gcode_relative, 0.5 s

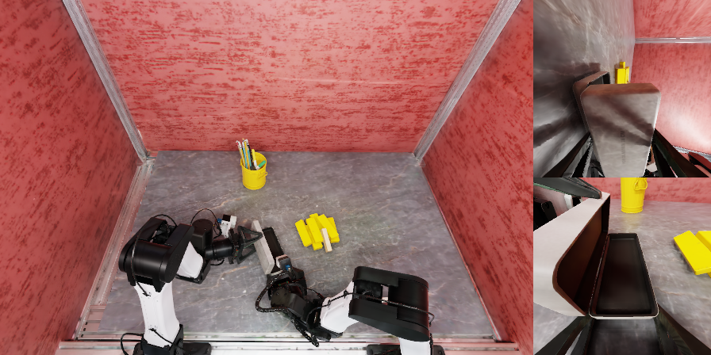R 231 20 12, 84 30 -45, 34 -94 1, 67. L 309 93 61, 33 -91 -24, 12 -21 97, 66. Camera -103 68 888, 63 -1 -78, 1 -100 1

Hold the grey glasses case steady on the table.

T1 G91 G1 X0.0 Y0.0 Z0.0 A0.0 B0.0 C0.0 S58.5
T2 G91 G1 X0.2 Y1.7 Z-0.6 A-2.5 B-0.6 C0.0 S55.5
